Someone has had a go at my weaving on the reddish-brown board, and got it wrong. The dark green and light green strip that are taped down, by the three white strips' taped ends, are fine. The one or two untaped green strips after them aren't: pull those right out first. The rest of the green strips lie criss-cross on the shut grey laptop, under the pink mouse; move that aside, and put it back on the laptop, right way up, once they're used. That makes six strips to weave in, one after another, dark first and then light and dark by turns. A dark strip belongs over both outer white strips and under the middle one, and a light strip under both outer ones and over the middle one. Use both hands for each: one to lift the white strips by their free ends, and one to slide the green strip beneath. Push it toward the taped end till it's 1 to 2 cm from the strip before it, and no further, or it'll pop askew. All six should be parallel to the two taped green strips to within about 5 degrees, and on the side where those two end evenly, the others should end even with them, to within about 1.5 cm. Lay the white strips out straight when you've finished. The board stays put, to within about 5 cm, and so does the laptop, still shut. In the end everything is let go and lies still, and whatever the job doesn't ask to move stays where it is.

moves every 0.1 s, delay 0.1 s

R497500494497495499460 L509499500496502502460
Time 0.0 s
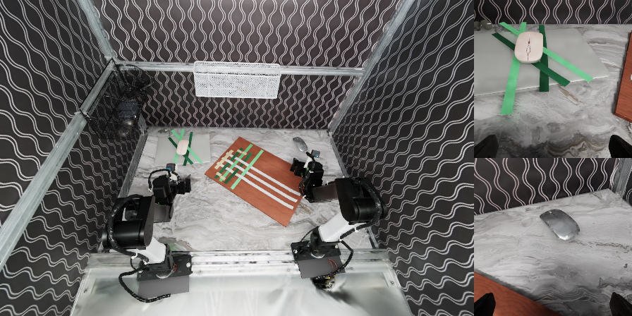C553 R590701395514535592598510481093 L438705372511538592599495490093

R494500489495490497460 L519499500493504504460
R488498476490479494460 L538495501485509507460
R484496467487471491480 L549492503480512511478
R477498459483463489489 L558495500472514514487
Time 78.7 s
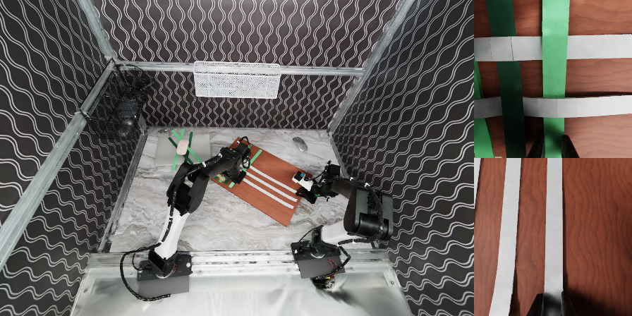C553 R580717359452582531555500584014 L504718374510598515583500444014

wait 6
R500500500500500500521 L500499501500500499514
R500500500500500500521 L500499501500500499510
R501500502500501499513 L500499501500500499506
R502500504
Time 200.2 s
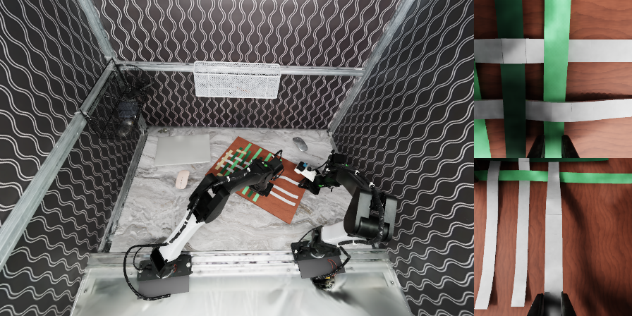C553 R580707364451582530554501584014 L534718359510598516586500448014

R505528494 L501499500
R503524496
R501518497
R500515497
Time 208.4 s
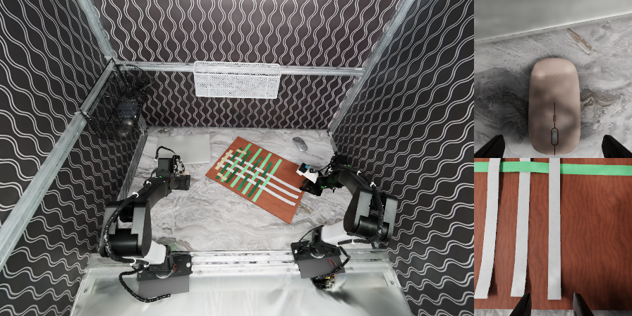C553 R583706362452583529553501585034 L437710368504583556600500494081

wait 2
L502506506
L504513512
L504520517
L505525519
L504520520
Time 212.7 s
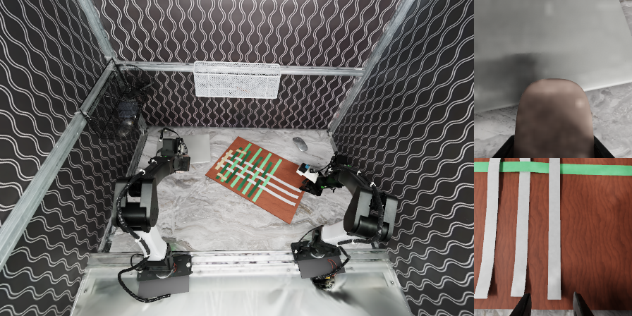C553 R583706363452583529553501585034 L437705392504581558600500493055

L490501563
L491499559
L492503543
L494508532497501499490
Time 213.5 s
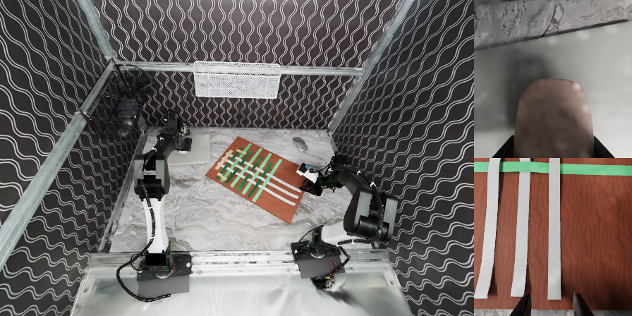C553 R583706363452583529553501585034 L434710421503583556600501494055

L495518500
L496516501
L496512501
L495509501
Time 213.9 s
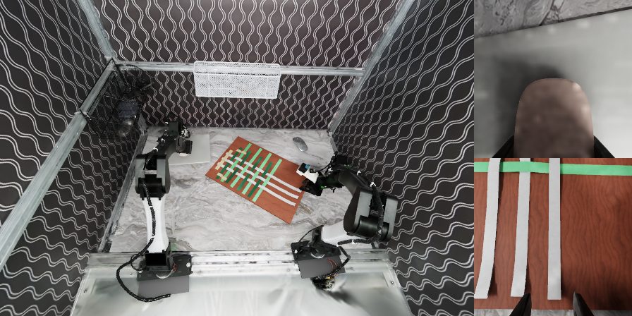C553 R583706363452583529553501585034 L434714421503583556600501494055

L495507500
L496506500
L495506500
L495507499
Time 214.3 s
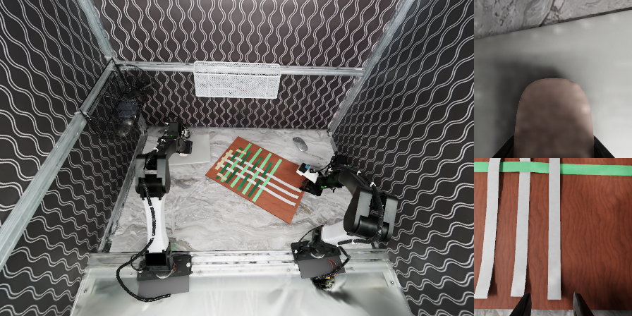C553 R583706363452583529553501585034 L434715422503583556600501494055

L496506499
L498505499
hold
hold
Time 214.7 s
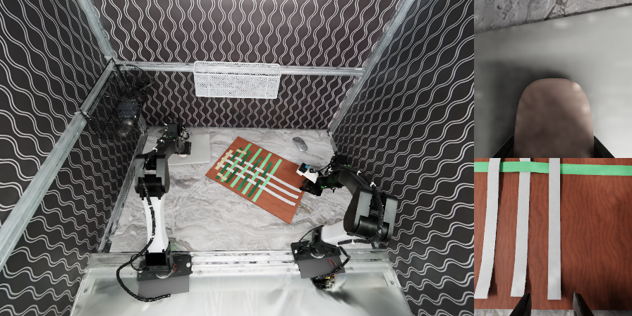C553 R583706363452583529553501585034 L433716421503583556600500494055

hold
hold
hold
L501499500500500500526
L501499500500500500526
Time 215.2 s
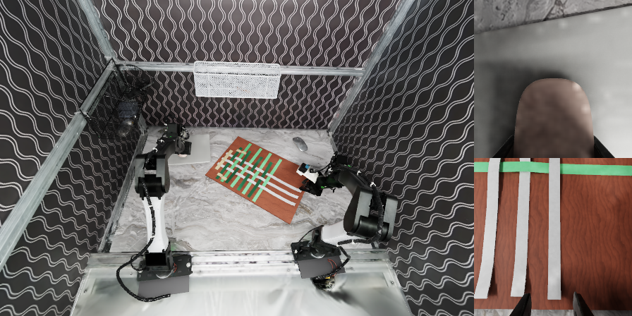C553 R583706363452583529553501585034 L433716421504583556600500494059

L501500500500500500518
L500500499
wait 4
L500494494
L499487489
L499477481
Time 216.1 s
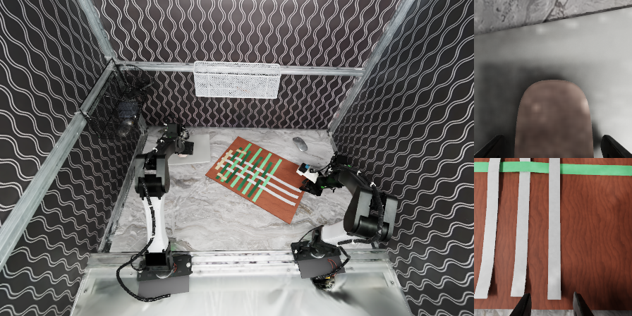C553 R583706363452583529553501585034 L433717421504583556600500494080

L498464475
L498459466
L497456461
L496463460
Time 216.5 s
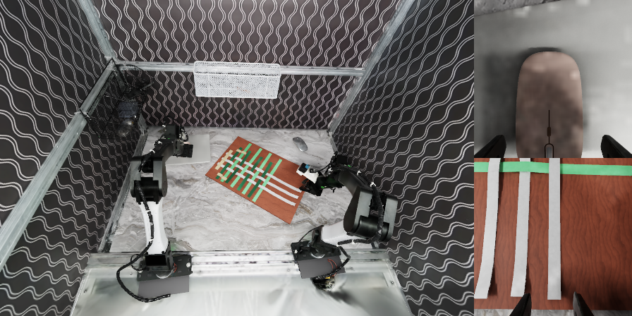C553 R583706363452583529553501585034 L433712412504584554600500494080

L496469463
L496476473
L496481480
L496484490
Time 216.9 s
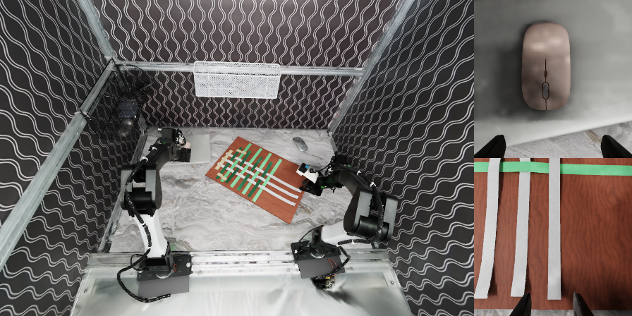C553 R583706363452583529553501585034 L434705401504584554600500493080

L496487495
L496488498
L497488499
L497488499
L497487499
L497488499
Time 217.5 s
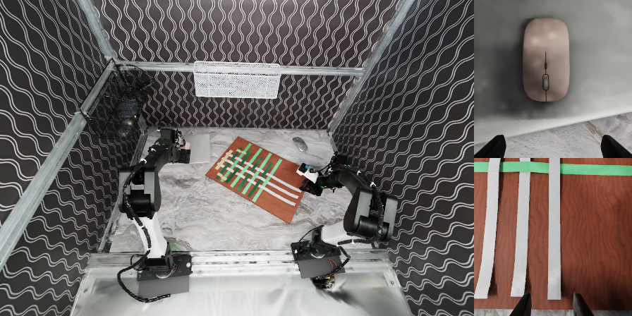C553 R583706363452583529553501585034 L433704399504584554600500493080

L498491500
L499497500
L500502499
L500503499
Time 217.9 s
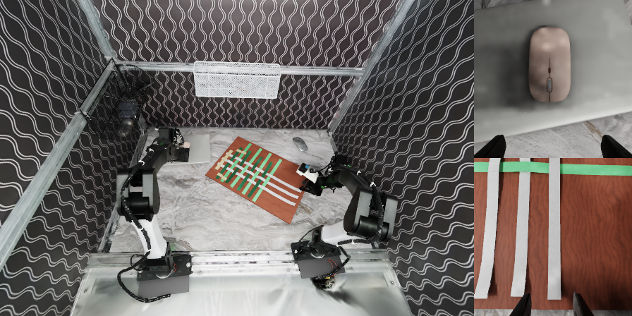C553 R583706363452583529553501585034 L433701399504582557600500494080

L500503499
L500503499
L500503499
L500502499
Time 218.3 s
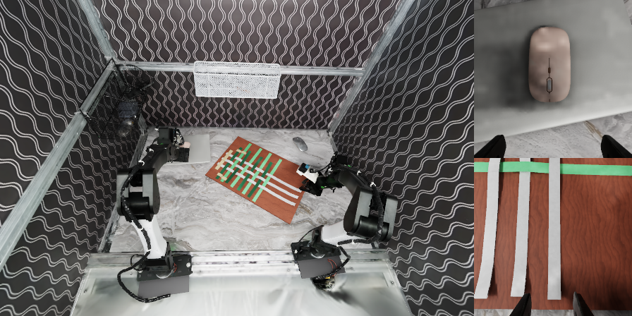C553 R583706363452583529553501585034 L433701399504582557600500494080

L500502499
L500502500
hold
hold
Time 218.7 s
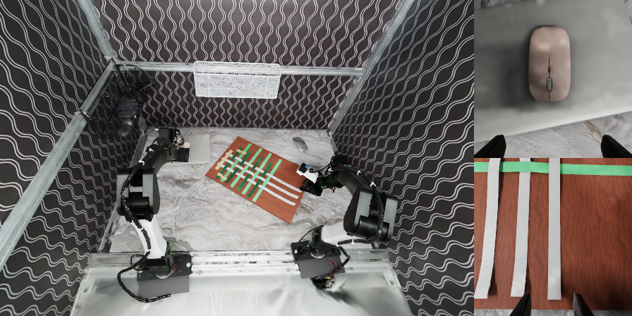C553 R583706363452583529553501585034 L433701399504582557600500494080

hold
hold
hold
hold
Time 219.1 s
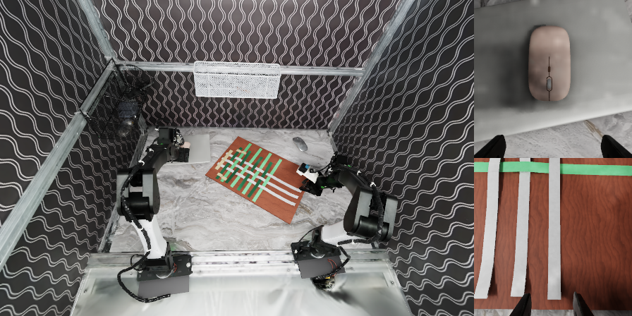C553 R583706363452583529553501585034 L433701399504583556600500494080

done
